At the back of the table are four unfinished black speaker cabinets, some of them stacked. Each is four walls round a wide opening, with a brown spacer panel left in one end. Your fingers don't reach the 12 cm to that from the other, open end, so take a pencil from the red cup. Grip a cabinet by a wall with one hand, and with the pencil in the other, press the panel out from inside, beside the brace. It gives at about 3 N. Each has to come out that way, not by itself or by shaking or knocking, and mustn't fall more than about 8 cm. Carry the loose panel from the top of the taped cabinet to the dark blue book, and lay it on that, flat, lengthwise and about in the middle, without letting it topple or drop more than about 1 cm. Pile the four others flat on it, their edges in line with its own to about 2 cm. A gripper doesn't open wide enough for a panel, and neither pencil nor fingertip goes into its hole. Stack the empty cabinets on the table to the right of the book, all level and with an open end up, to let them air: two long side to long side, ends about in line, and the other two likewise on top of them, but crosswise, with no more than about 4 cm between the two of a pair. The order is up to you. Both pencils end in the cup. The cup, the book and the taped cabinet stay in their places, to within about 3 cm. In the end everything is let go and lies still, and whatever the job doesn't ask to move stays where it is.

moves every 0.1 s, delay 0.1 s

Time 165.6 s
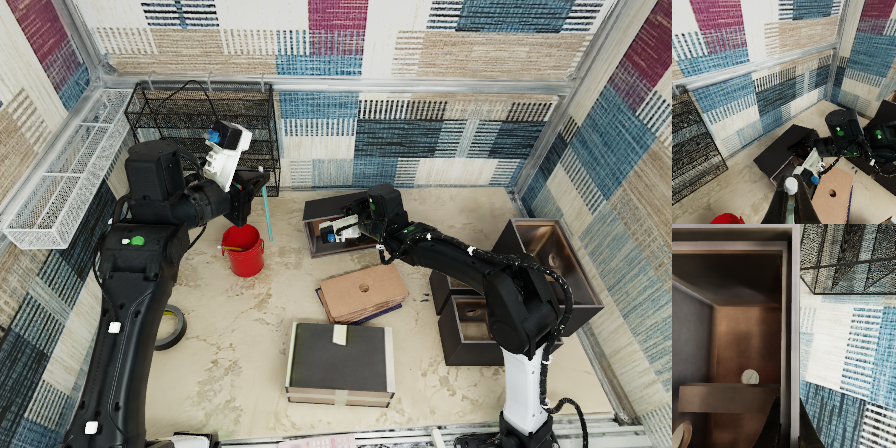C550 R511683411448545573481411541009 L475614369563523575576501435004

R501434484494495509492
R502446478488493506492
R501463476483492503492
R501482475479492500492
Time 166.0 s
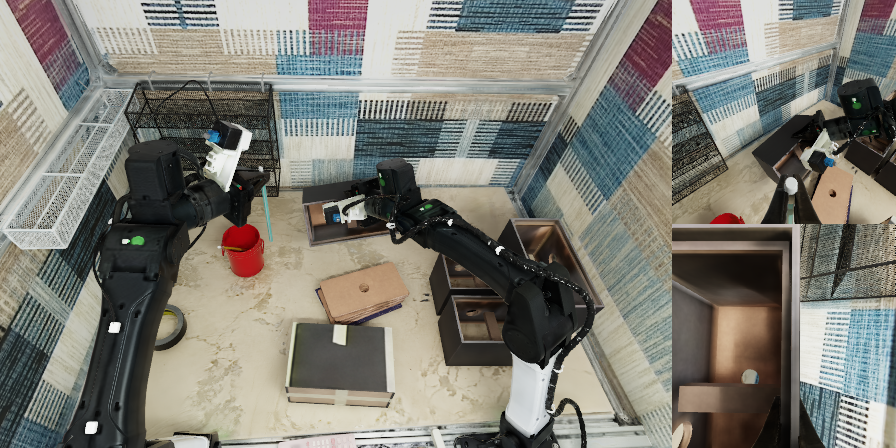C550 R511661405442549566483414549009 L475614369563523575576501435004

R501502472474491498492
R502516470470491496492
R502531468467490495492
R499546468465489495492
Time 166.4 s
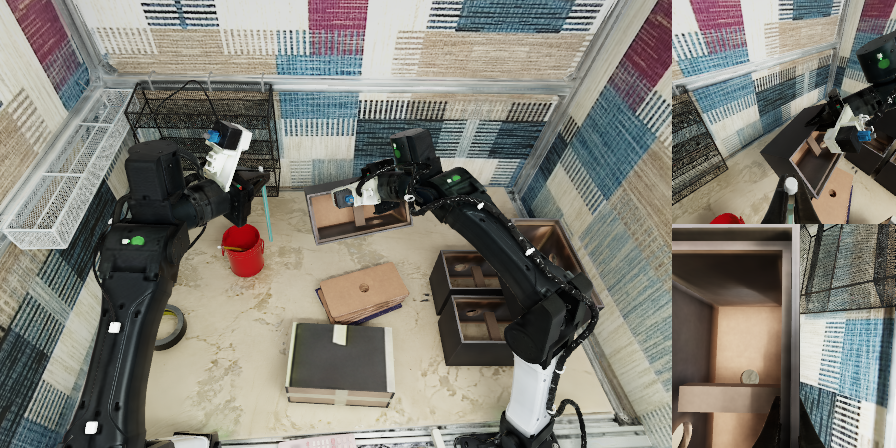C550 R516645393438560551478424562009 L475614369563523575576501435004

R496566468462488494492
R491576479466490494492
R488578489470492494492
R486571498476494495492
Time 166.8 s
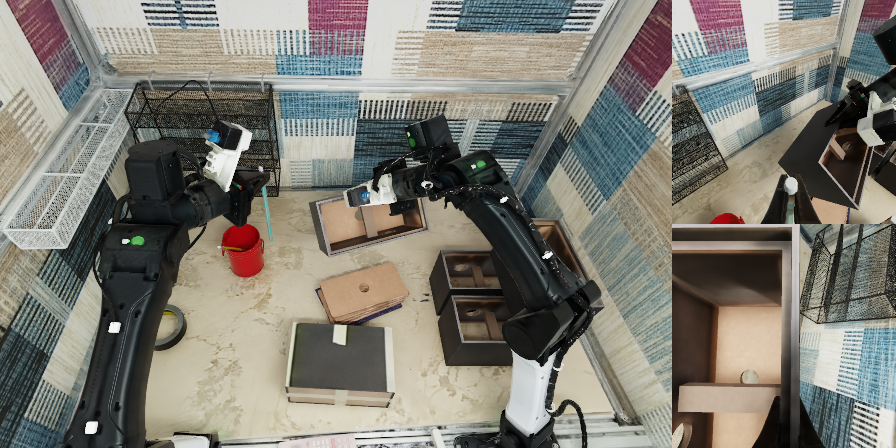C550 R519647385438568539473435571009 L475614369563523575576501435004

R488566492474493496492
R488559493476493498492
R489561485472491497492
R489566480468490497492
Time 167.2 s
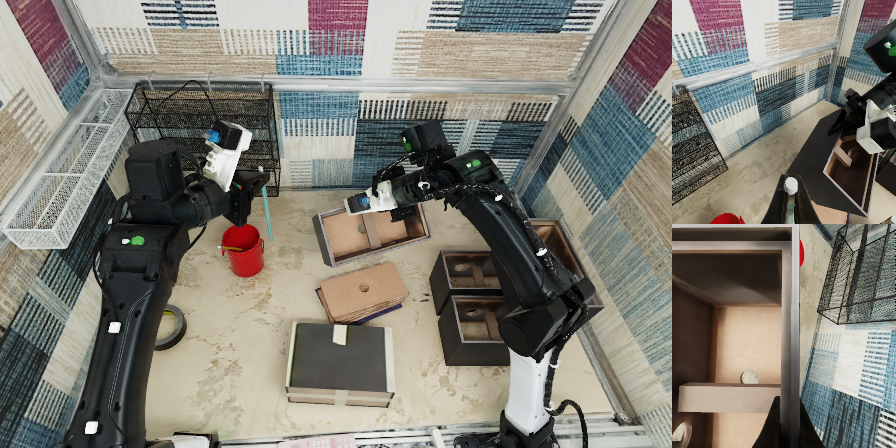C550 R520649383439572533470441575009 L475614369563523575576501435004

R489570477466490496492
R488570480468491496492
R489568482469492496492
R488567483469493496492
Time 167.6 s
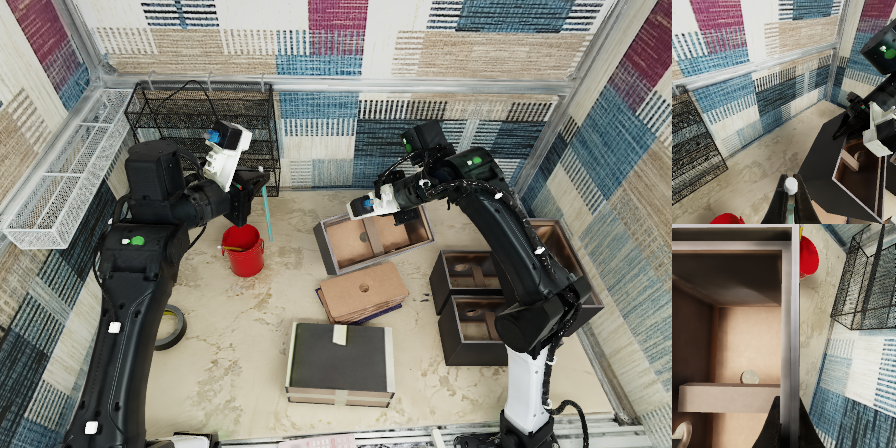C550 R521652380440576525466447578009 L475614369563523575576501435004

R488567484468493496492
R488568483468494496492
R489569481466494495492
R490570479465494494492
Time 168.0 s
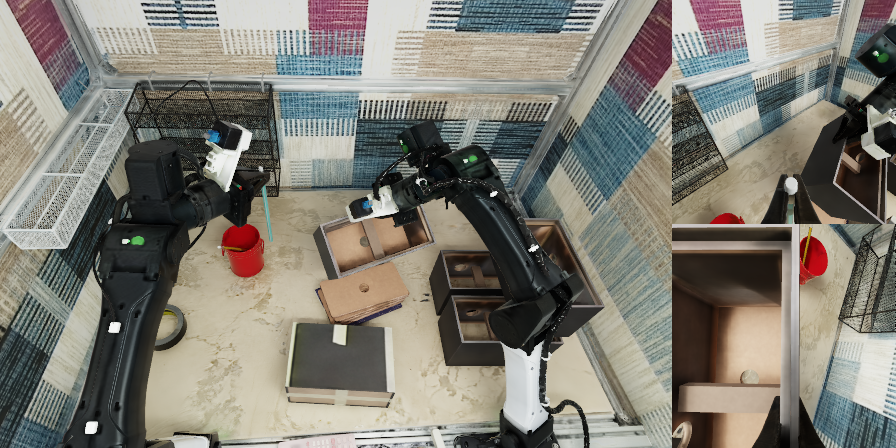C550 R520654380440577522464450579009 L475614369563523575576501435004

R491568479466494495492
R491568478466494495492
R492568476465494495492
R492567476465495495492
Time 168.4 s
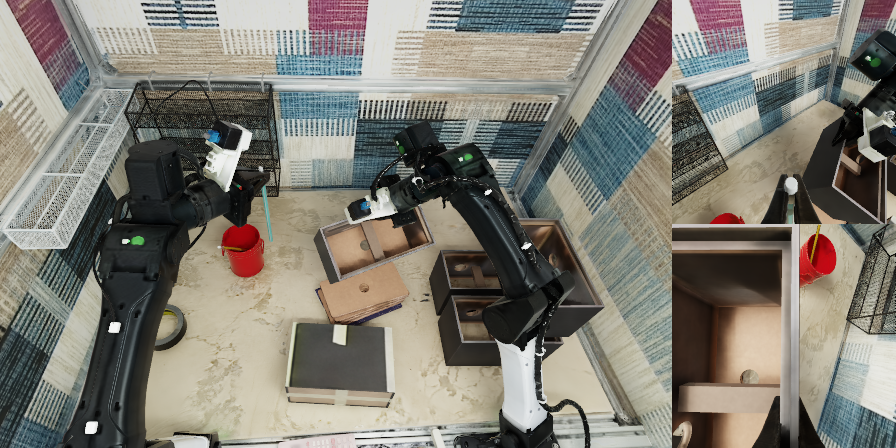C550 R520656379442579519462453580009 L475614369563523575576501435004

R492566477466495496492
R492564477467496496492
R492562477467496496492
R492562477467496496492
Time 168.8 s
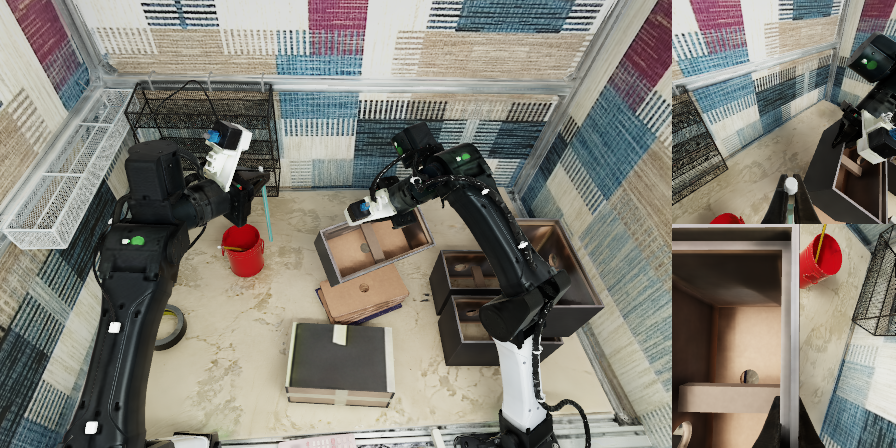C550 R520657379442580517461454580009 L475614369563523575576501435004

R492562478468496496492
R493559478469496497492
R494550479472497497492
R496537479477498498492
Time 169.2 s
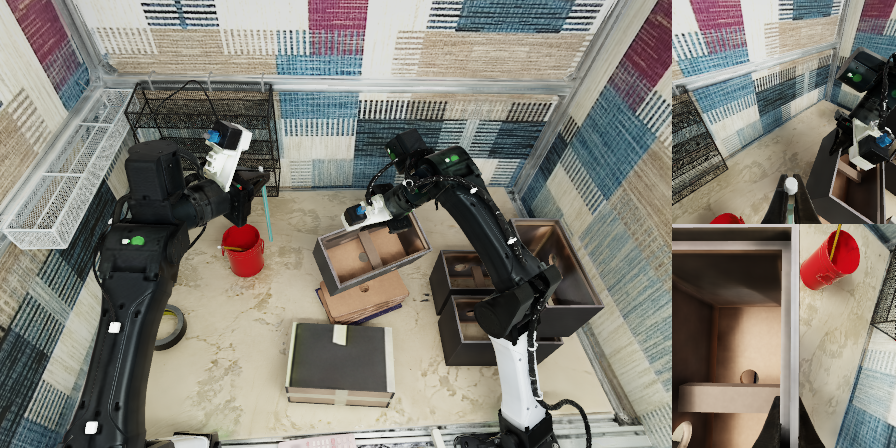C550 R518668378445583504458468585009 L475614369563523575576501435004

R498522480482498499492
R500508481487499501492
R501500482490499501492
R501499484492500501492
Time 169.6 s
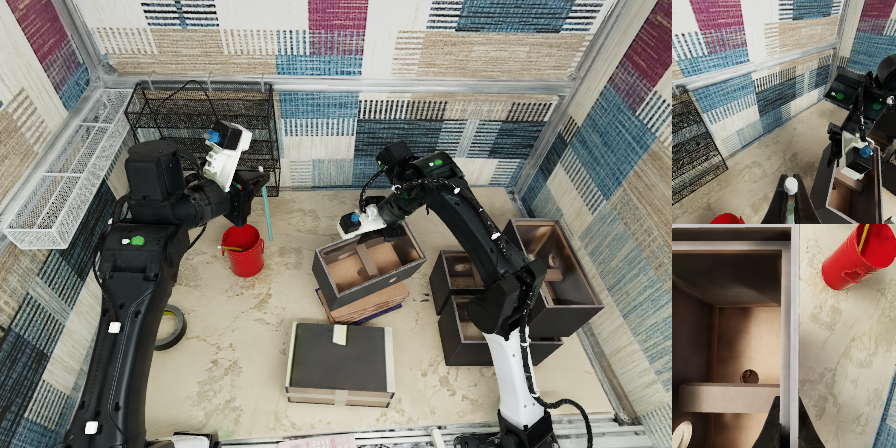C550 R518672377444583497458474587009 L475614369563523575576501435004

R502499487493500500492
R503500491495500499492
R503498494
R502498497
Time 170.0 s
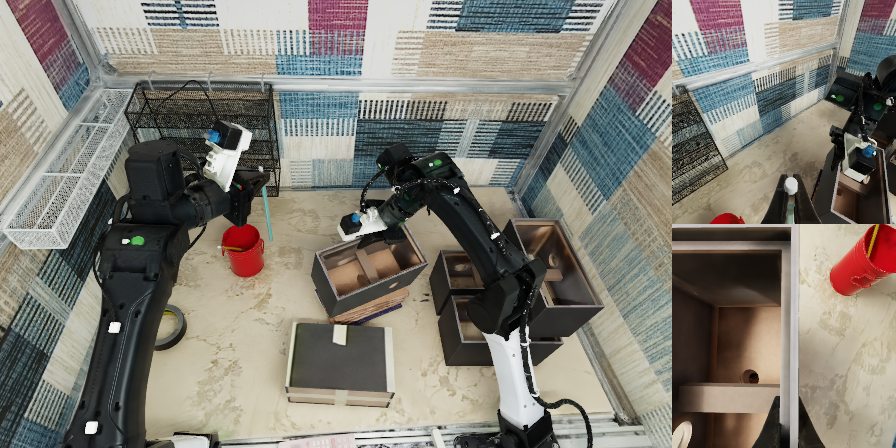C550 R518672374445583492457480588009 L475614369563523575576501435004

R500497500
R499497501
R499497501
hold
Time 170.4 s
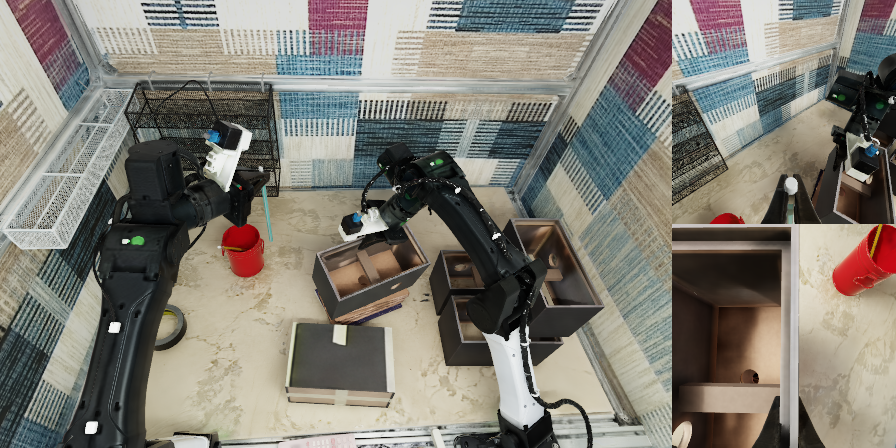C550 R518671373445583492457480588009 L475614369563523575576501435004

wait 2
R500503501 L505500498
R500505501 L510500496
R499509501499501499492 L523500490502498501497
R498514501497501499492 L532500486503496501497
R499513501 L524499488504495501497
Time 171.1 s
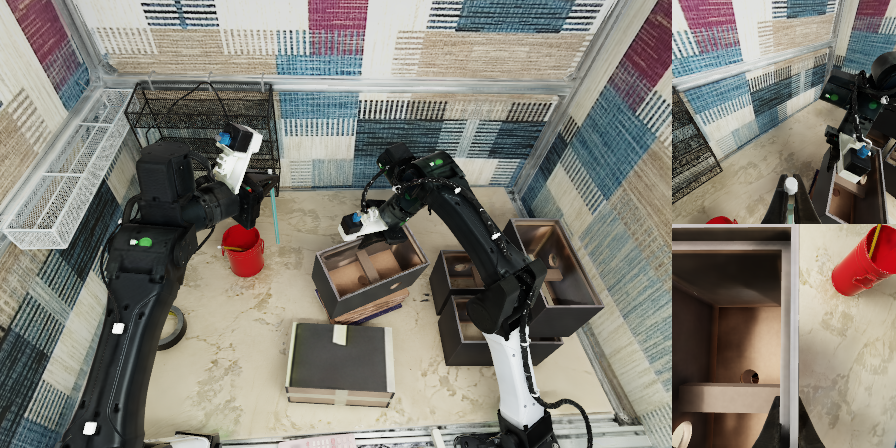C550 R518672374445583492458480588009 L484616367565524572574501433004

R500515501497501498492 L520494490506492500497
R499518500497501498492 L520493492506489500497
R499522500495501498492 L529495489506489500497
R500518500496501498492 L519494493505491500497
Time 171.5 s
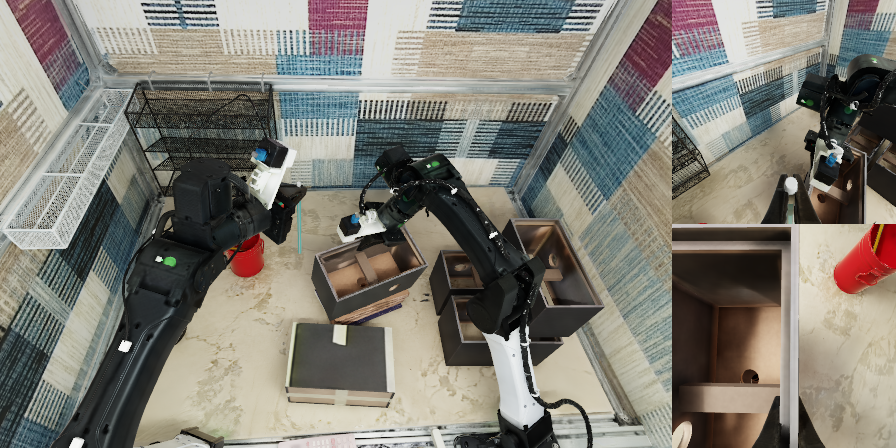C550 R518676374446583491458483589009 L496616361564523573575505434004

R500515500497501498492 L514494496506489500497
R499518500496501498492 L515494496506488500497
R499523499495501497492 L527495490506489500497
R501521498495501497492 L518494493506491499497
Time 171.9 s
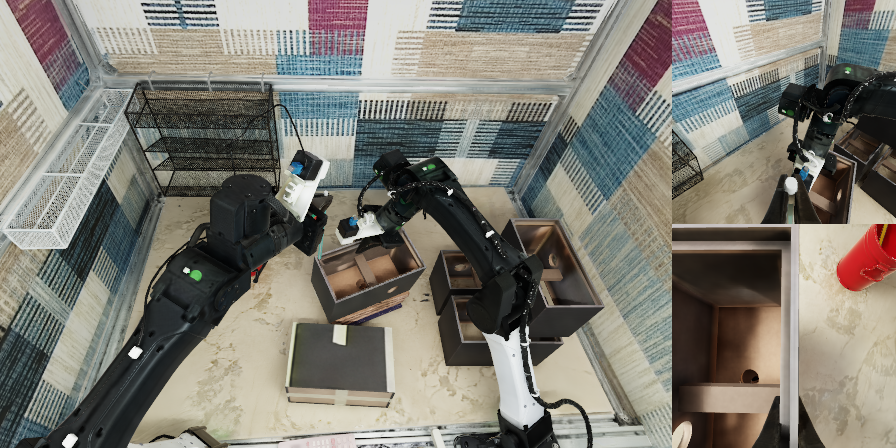C550 R517678375446583491459483590009 L506616356561522576576509436004

R501518498495501497492 L515496498506488499497
R501514498496500498492 L519500500505487499497
R501512498496500498492 L529502496505489499497
R501512498496500498492 L527516500503491500497
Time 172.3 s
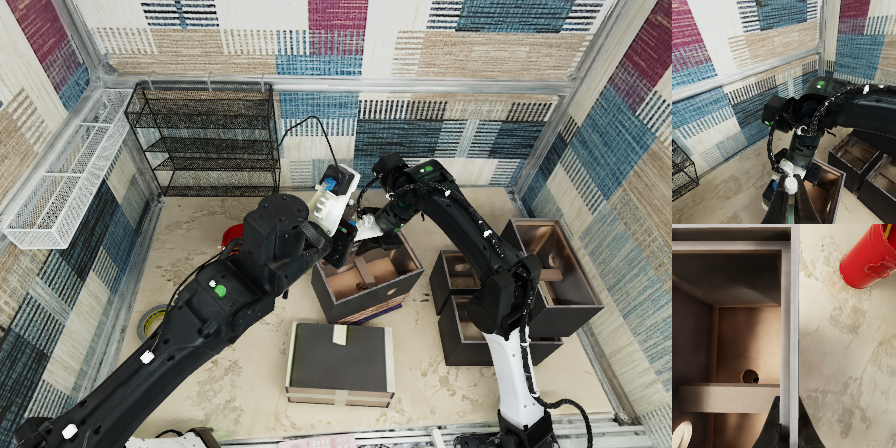C550 R517679375446584490459484590009 L516615352558518579579512440003

R501512498496500498492 L516528509501489501497
R501511497497500498492 L507526511501490500497
R501508497497500499492 L503528513500492499497
R502505497 L501529513500494498497
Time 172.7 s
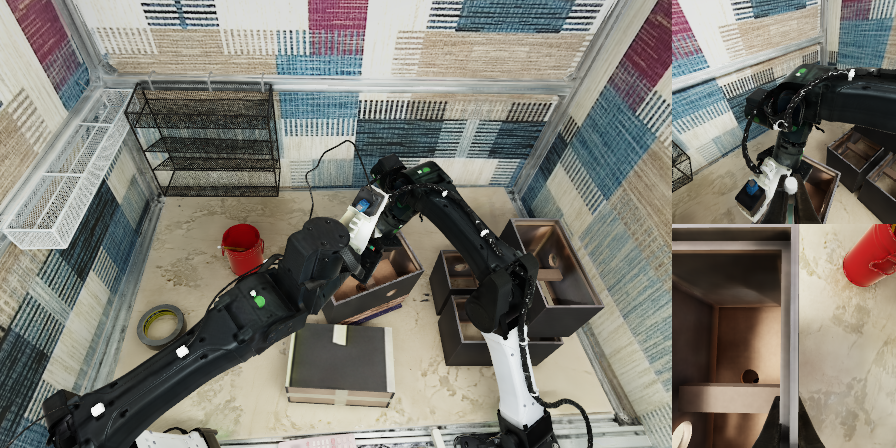C550 R517682375447584488459487590009 L521627354552521583582515445004

R501500498 L500535513499496499497
R501499498 L499523511500497498497
R500499498 L500523511500497498497
L500525513500497497497
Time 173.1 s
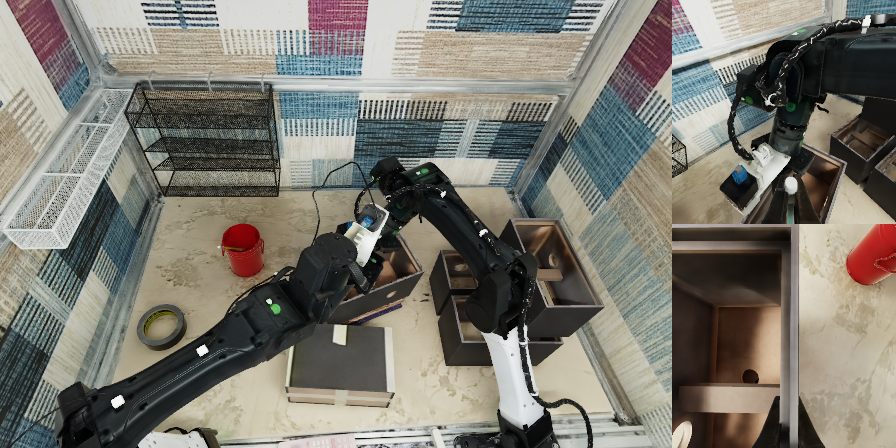C550 R517682375447584488459487590009 L521636355550524583583515446004

L501537514499498499497
L501529512
L502528512499499498497
L503527512500499497497
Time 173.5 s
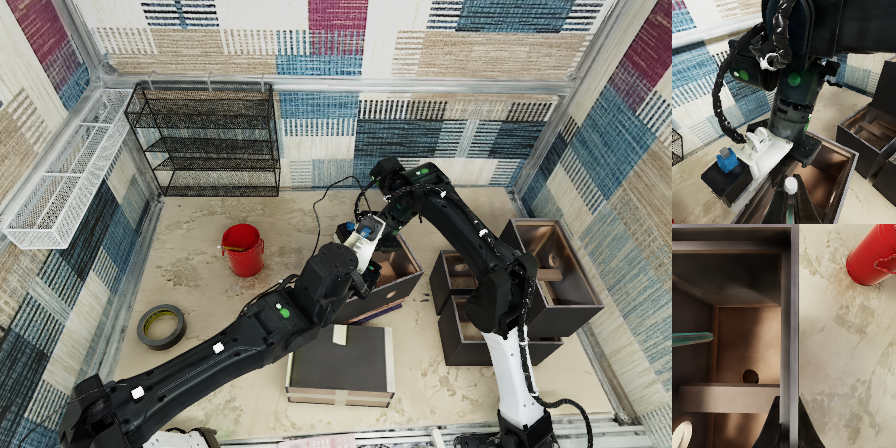C550 R517682374447584488459487590009 L522649359548527583583515447004

L502528511
L503531511499499499497
L503528511499499498497
L501519510
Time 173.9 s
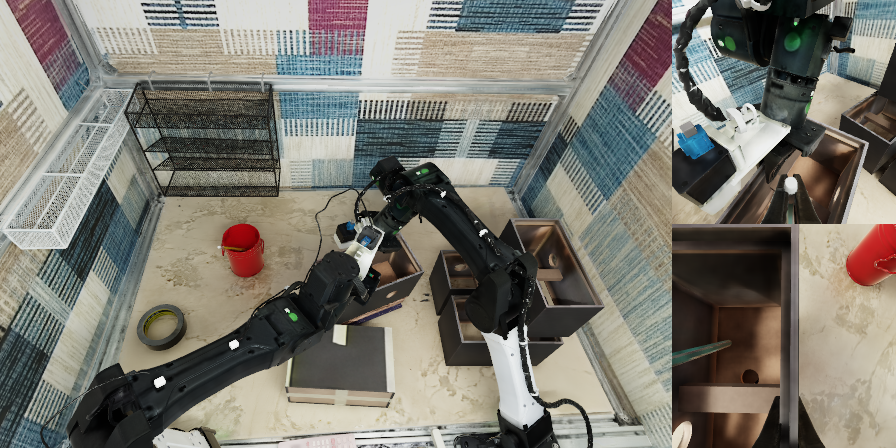C550 R517682374447584487459487590009 L522659361547530583583515447004

L500515508
L500509505500499498497
R500499500 L500507503499500499497
R499498500 L499509502498500500497
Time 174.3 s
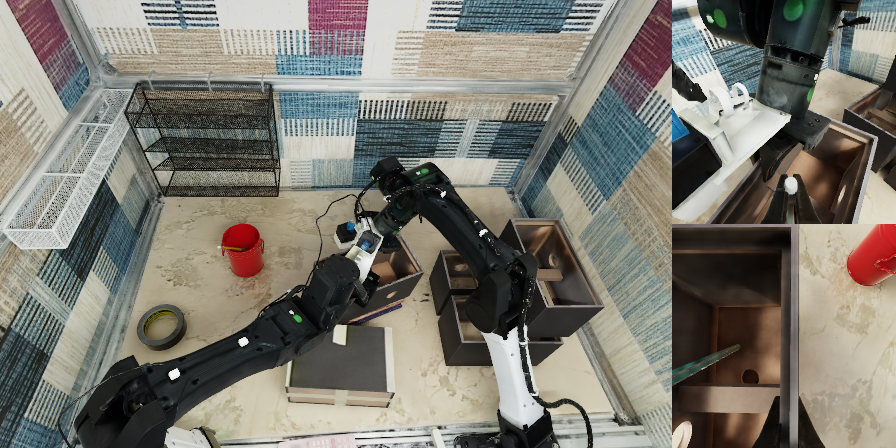C550 R517682374447584487459488590009 L523662362547530583583515447004

R499498500 L498511502498499501497
R499498500 L497513502497499502497
R499497500 L497514501497499502497
R498497501 L496513501497499502497
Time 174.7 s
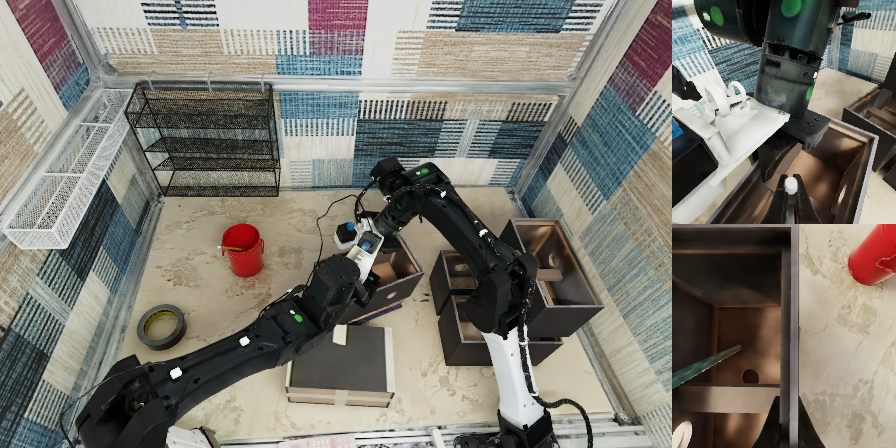C550 R518682374447584487459488590009 L523663362548530583583515446003

R498497501 L496512501497499502497
R499498501 L496512501497499502497
L496512501498499502497
L497511501
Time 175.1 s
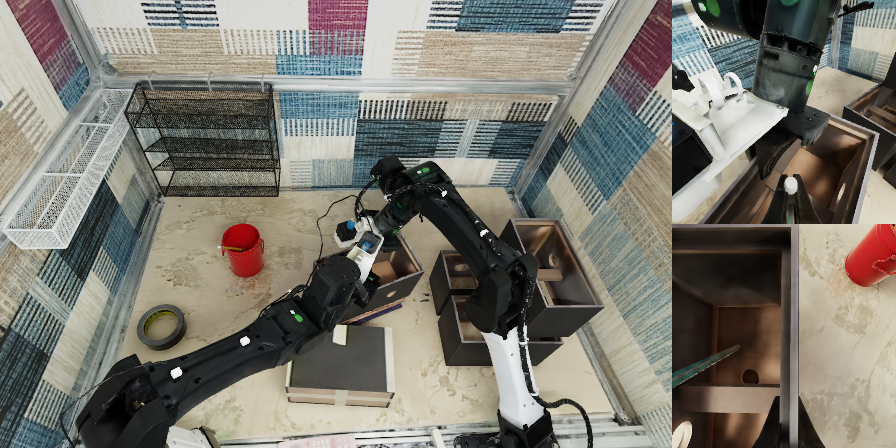C550 R517681374447584488459487590009 L523663362548531582583515446003

L497511501
L497510501
L497509501
L497509501
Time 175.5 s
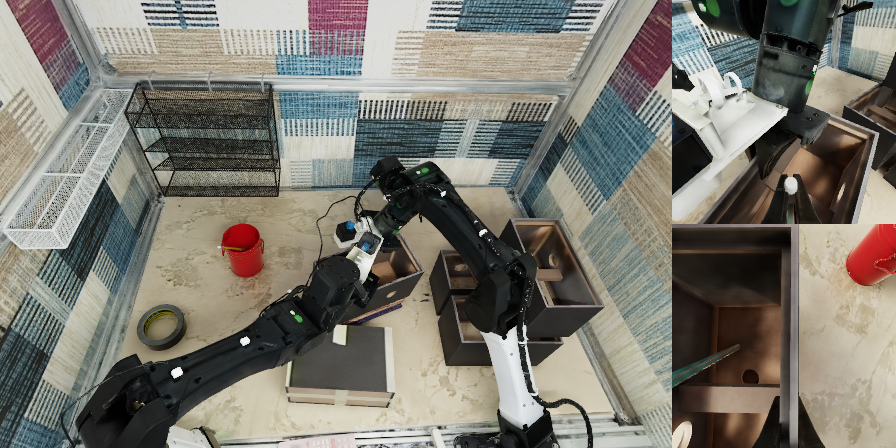C550 R517682374447584487459488590009 L523664362548531582583514446003

L498508501
L498508500
L499507500
R500499498 L499507499
